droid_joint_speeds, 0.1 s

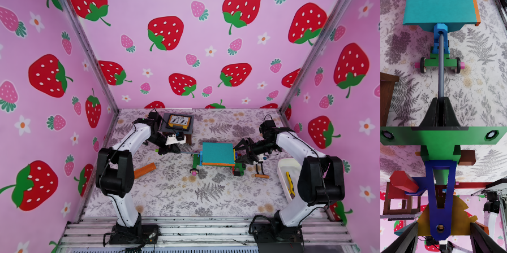R joints 2 96 69 -58 -51 99, 308 -162 144, 4 78 -62, -100 8 2, 67. L joints -11 105 83 -61 43 82, 334 124 143, -7 -68 -73, -100 10 0, 7. Camera -122 61 885, 64 0 -77, -1 -100 -1

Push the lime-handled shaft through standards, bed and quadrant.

[0.00, 0.00, 0.00, 0.00, 0.00, 0.00, 0.71, -0.07, -0.01, -0.01, 0.06, -0.01, -0.09, 1.00]
